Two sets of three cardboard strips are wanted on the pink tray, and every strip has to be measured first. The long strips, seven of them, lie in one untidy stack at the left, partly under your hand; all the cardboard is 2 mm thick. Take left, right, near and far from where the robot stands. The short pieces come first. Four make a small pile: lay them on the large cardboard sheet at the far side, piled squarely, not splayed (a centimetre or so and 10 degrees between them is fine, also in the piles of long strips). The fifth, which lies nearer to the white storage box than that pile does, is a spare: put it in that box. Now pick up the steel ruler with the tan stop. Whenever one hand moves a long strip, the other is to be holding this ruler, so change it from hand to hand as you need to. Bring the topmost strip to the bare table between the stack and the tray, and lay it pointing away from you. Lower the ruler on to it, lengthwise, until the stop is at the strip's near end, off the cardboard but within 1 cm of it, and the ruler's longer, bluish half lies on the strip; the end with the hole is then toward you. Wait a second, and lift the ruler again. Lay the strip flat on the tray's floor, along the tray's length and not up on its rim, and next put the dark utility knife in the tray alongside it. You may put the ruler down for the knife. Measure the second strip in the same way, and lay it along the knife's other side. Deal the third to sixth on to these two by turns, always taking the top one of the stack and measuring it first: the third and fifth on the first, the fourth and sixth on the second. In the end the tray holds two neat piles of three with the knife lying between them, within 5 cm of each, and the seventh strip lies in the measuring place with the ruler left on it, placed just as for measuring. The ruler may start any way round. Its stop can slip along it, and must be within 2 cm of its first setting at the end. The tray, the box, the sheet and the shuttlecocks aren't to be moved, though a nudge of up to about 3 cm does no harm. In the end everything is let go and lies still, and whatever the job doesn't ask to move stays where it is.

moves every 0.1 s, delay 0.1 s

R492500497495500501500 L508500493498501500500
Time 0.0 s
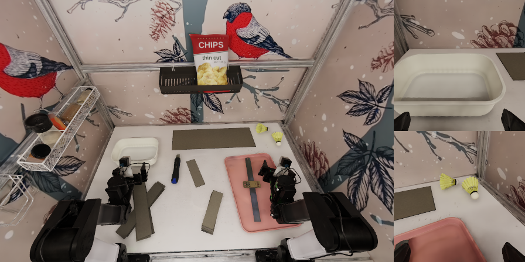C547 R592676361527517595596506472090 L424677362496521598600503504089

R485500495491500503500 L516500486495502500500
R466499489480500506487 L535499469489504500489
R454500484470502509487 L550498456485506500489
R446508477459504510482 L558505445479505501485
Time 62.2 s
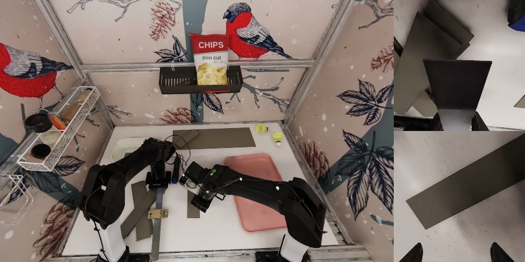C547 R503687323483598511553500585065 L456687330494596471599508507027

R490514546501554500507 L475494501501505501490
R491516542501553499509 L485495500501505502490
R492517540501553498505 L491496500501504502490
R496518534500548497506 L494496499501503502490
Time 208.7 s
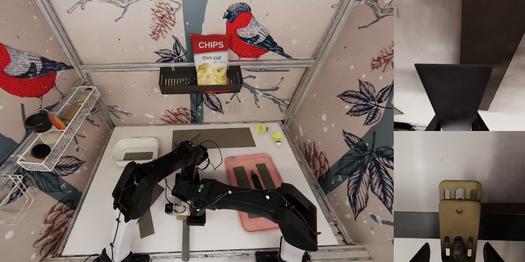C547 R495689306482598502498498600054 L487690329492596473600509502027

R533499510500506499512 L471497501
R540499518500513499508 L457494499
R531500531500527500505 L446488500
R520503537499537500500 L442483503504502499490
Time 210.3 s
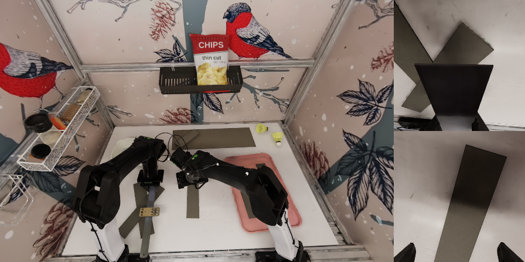C547 R491689344490597523597504523079 L449686331494596471600508503027

R512528511499520493500 L496497497
R513534509500514493500 L498498498
R514534507500509493500
R513531507501507494500
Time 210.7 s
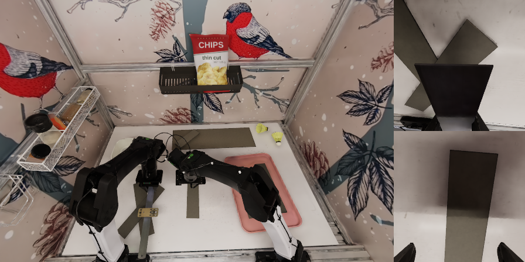C547 R491693346495597523600504506079 L448685331492596473600509503027

R513528507501505494500
R512528506501505494500
R513528506501504494500
R513529505500504494500
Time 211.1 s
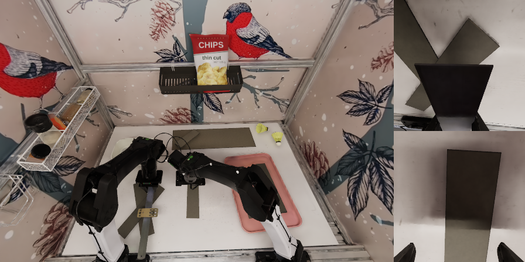C547 R491696347495597524600504505079 L448685330492596473600509503027

R514526505500504494500
R513523505500504494500
R514520504500504494500
R514520503500504493500
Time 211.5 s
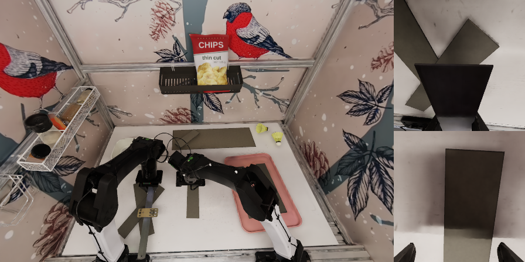C547 R490698347495597524600504504079 L448685331492596473600509503027

R514520503500504493500
R514520503500504493500
R513517502500503494500
R509510502500502496500
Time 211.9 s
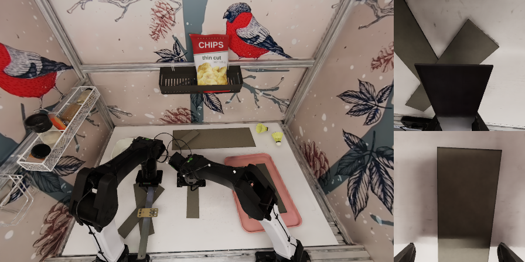C547 R492701347498597524600501503079 L448685331492596473600509503027

R504502502
R503501501
R502501500
hold
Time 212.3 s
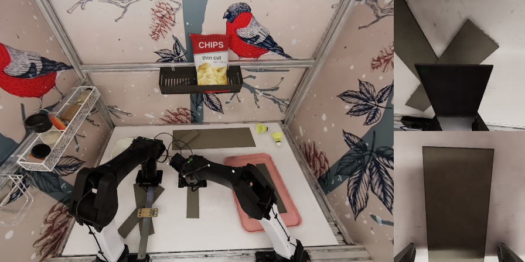C547 R494702348501597524600499501079 L448685331492596473600509503027

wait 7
R501501500500500499464
R501501500500500499464
R502501499499500499480
R501501498499500499489
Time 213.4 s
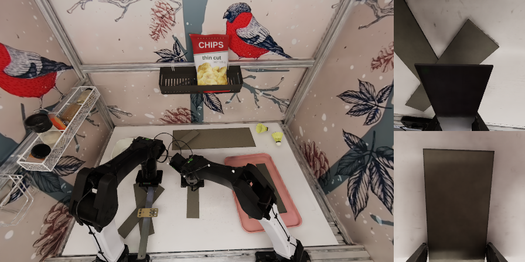C547 R494702348501597525600499501056 L448685331492596473600509503027

R501501498499500500489
R500501499499500500489
R500491499
R500482499
R500470499
R498459501
R511453502502499503490
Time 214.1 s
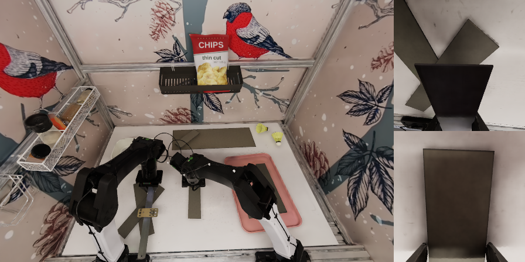C547 R496700348504597522600496501056 L448685331492596473600509503027

R526450502502497503490
R553457501502496504490
R569462502503494505490
R575471503504492506490
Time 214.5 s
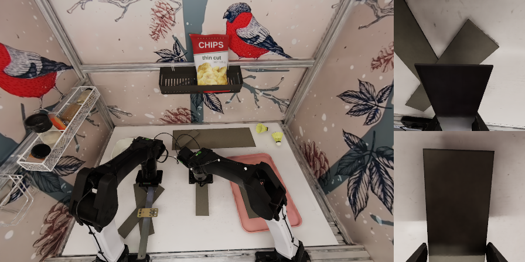C547 R509693347507598520600493500056 L448685331492596473600509503027

R569476506505490508490
R562480508506488509490 L508501500
R559480509506486510490 L517501500
R550482510507486510490 L533502500
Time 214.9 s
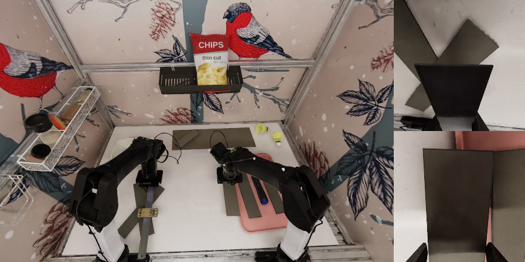C547 R540691346508598517600492501056 L449685330492596473600509502027

R542484510508486509490 L547504501
R524493510508486508490 L556506503
R512501510508487507490 L558509501498497500490
R498507511508490507490 L556511500498496500490
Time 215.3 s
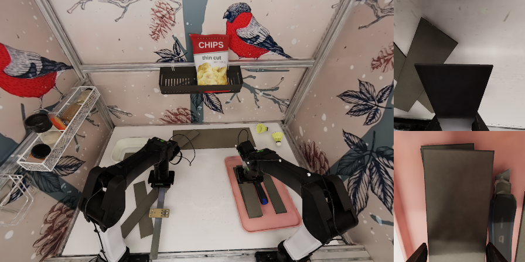C547 R559692346505598517600494506056 L463685330491597476600509499027

R490509512508492507490 L555512499497495501490
R486504515509494507490 L549513498497495501490
R485501515509495507490 L543514497497496501490
R486500514507496507490 L529512496497496502490
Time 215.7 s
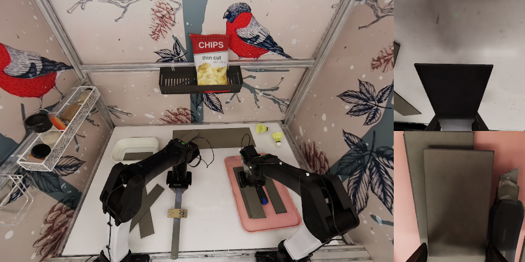C547 R561698345504598518599495510056 L480687330492597476600508499027

R487500512506496506490 L521510498497496502490
R487500512506497506490 L511508500497497502490
R488501510505497506490 L506507500497497502490
R489500508504497506490 L503506499497498502490
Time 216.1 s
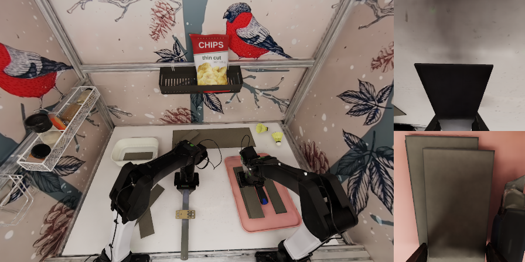C547 R560700347502598521599495511056 L487689330492597476600508502027

R489499507504497505490 L502506498497499501490
R489498506503497505490 L502506498497499501490
R489498506503497505490 L502506499497500501490
R489497506503497505490 L502505499
